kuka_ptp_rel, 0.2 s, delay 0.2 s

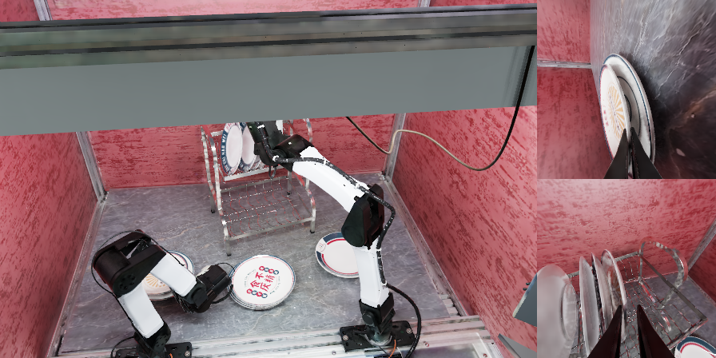R joints 43 108 122 -44 48 28, 442 -68 401, 93 -16 -33, -19 -98 -7, 21. L joints -52 82 17 -12 -59 9, 225 254 33, 75 44 -50, -36 -35 -86, 5. Camera -629 64 1076, 79 -8 -61, -11 -99 0

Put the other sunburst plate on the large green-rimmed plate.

R: PTP_REL {A1 0.01, A2 -0.14, A3 -0.27, A4 0.22, A5 -0.05, A6 0.10}
R: GRIP(22.1)
L: PTP_REL {A1 -0.07, A2 -0.06, A3 -0.10, A4 -0.03, A5 -0.02, A6 -0.12}
L: GRIP(0.0)
